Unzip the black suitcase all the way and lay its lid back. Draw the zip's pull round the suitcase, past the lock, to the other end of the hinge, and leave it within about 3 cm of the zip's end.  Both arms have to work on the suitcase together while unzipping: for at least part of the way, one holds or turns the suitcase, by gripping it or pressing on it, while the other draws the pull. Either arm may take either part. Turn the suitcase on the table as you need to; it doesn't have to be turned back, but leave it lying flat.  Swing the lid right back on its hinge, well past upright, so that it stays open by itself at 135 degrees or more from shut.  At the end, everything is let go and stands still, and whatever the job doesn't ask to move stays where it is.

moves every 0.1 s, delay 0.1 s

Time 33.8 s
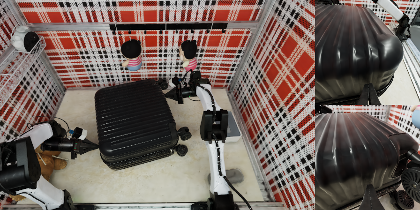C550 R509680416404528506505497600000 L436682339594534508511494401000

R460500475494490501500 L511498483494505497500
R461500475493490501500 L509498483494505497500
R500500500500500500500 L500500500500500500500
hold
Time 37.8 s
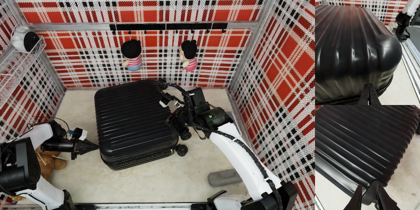C550 R512652356450572549567496574026 L436682339594534508510494401000

R504501478507515500500
R505495488507513500500
R506495491508514502500
R506502490508515503500
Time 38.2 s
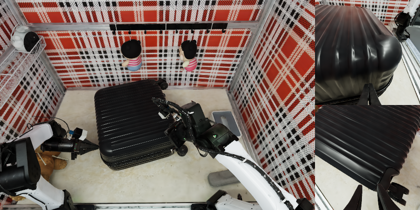C550 R511653345453570553571494571026 L436682339594534508510494401000

R504509479507514504500
R505501490507513504500
R505502497508515505500
R503510499508516506500
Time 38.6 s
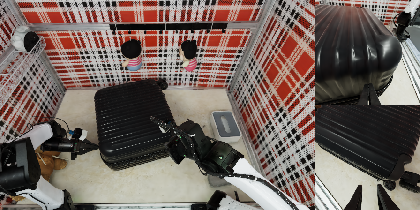C550 R511658334453568556573495568026 L436682339594534508510494401000

R501522491507515506500
R503511499507514506500
R503510509509517508500
R501515514510519508500
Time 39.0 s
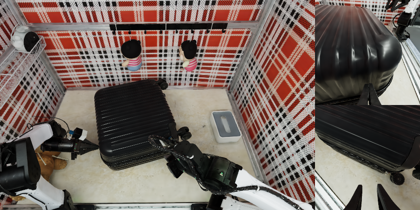C550 R511667326454567559577496564026 L436682339594534508510494401000

R500527511510519508500
R500515513509517507500
R502510520512521511500
R501509524514523513500
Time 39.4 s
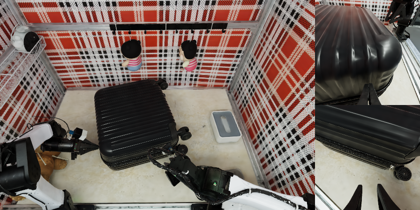C550 R511680324458564564582496557026 L436682339594534508510494401000

R502515523514522512500
R504511526514523513500
R504500530515523515500
R504496529515522515500
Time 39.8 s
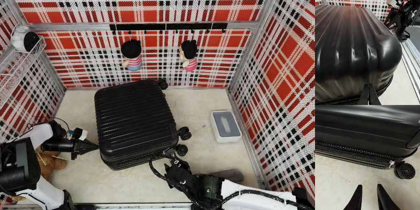C550 R512690327464557574589498545026 L436682339594534508510494401000

R504491526514518513500
R505489523513517512500
R506486522512516512500
R508489521511515510500
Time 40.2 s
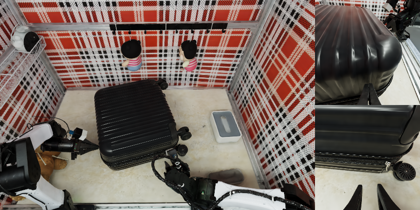C550 R513693330468550581594502535026 L436682339594534508510494401000

R509491519510514509500
R510491519509514508500
R510491519509514508500
R511491518508514507500
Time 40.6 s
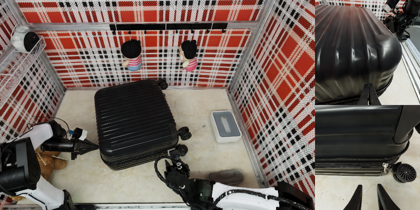C550 R514694332470545584595506531026 L436682339594534508510494401000

R510490516508512506500
R509488514507511505500
R508488513506510504500
R508489512505509502500
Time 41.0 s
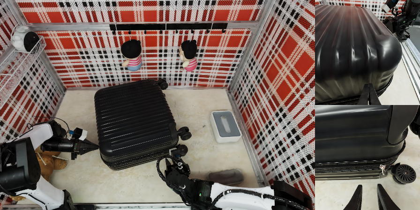C550 R514694333471542586596509528026 L436682339594534508510494401000

R508491511505509502500
R508491511505509501500
R507491510504507501500
R505492507503505501500
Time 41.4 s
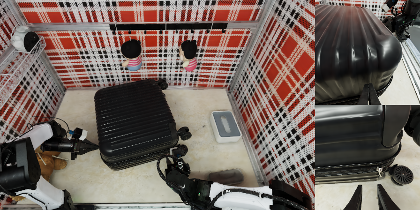C550 R516694335476540588597508523026 L436682339594534508510494401000

R502493504502503502500
R499495501
R498496500
R498497500
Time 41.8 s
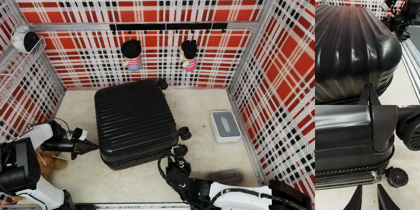C550 R517692336479538590598508520026 L436682339594534508510494401000

R498497500
R498498500
R498499500
hold
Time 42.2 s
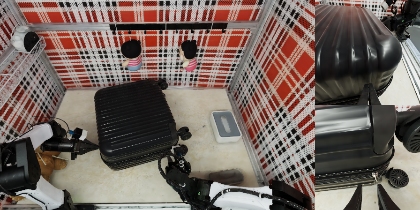C550 R516691336478537590598509520026 L436682339594534508510494401000

hold
R499501499
R499501499
hold
hold
R500502499
R500502499
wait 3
R500503505498499502500
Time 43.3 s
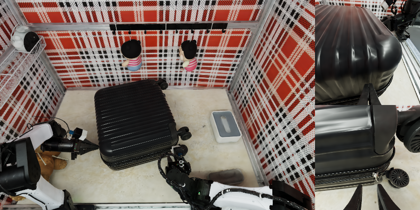C550 R516692336478538590598509520026 L436682339594534508510494401000

R501506510496499505500
R501507513496499506500
R498508511496498507500
R496509508496496505500
